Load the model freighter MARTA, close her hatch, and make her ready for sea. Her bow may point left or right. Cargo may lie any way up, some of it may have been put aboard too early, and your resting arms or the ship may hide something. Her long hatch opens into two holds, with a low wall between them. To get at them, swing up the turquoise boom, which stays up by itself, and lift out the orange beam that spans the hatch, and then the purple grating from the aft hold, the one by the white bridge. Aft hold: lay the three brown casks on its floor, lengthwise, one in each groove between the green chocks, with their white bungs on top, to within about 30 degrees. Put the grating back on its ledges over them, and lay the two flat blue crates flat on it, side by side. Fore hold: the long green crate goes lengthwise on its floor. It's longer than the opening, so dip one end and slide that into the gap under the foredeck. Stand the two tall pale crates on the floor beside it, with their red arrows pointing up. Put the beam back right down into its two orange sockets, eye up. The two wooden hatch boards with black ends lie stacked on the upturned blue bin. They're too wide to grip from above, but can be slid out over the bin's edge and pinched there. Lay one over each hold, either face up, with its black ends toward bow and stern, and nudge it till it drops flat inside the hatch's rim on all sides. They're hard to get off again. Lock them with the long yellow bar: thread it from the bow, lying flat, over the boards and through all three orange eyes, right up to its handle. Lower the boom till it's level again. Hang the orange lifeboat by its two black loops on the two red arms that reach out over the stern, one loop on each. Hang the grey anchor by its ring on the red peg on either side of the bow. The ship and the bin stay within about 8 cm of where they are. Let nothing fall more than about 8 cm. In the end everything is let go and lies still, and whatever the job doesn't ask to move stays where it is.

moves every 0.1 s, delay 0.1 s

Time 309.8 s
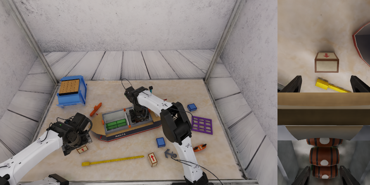C549 R497707371500600500596500528053 L420697331485596524586500551080

R500482501502501501500 L502530507502501499500
R501477501503500501500 L501533504500502499500
R502479501 L501522504
R501474501503501501500 L501514505
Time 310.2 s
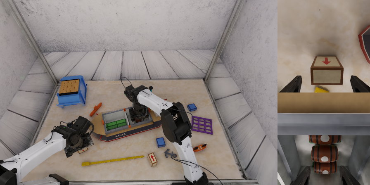C549 R497704372500600500596500528053 L420706331485596523586501550080

R501471501504501501500 L501510505502501499500
R501469501505500501500 L500511502
R502471501505501501500 L499511500
R503475500504501501500 L499508500
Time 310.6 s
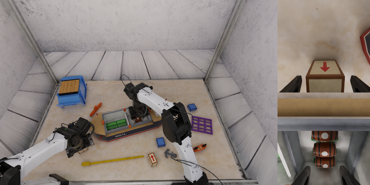C549 R497701372500600501596499528053 L420708332486596525587500550080

R502474501504501502500 L499505500
R501474501505501502500 L499504500
R501473501505501502500 L499505499
R501472501505501502500 L498505499
